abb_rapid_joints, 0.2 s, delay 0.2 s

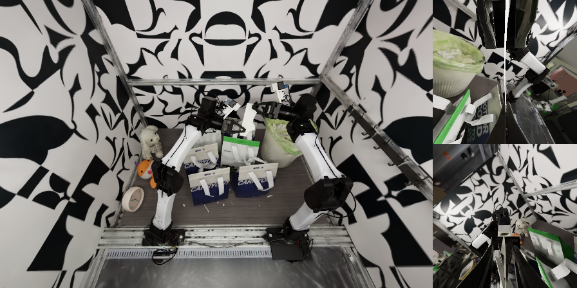R joints 4 98 101 11 -71 51, 408 -114 491, 24 97 7, 79 -15 -60, 32. L joints -27 122 134 -38 76 -9, 355 -68 405, -28 -95 -11, -80 17 58, 0. Camera -118 61 893, 63 -2 -78, -1 -100 1
T_ROB_R: MoveAbsJ [4.5,97.8,100.7,11.1,-71.2,50.6], vmax, fine, tool0;
T_ROB_R: g_MoveTo 32.0;
T_ROB_L: MoveAbsJ [-27.2,122.4,134.3,-37.7,76.3,-9.1], vmax, fine, tool0;
T_ROB_L: g_MoveTo 0.3;

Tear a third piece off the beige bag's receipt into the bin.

T_ROB_R: MoveAbsJ [5.2,98.4,103.4,8.1,-68.7,48.3], vmax, fine, tool0;
T_ROB_R: g_MoveTo 0.0;
T_ROB_L: MoveAbsJ [-27.4,121.5,132.9,-36.4,75.7,-9.9], vmax, fine, tool0;
T_ROB_L: g_MoveTo 0.0;
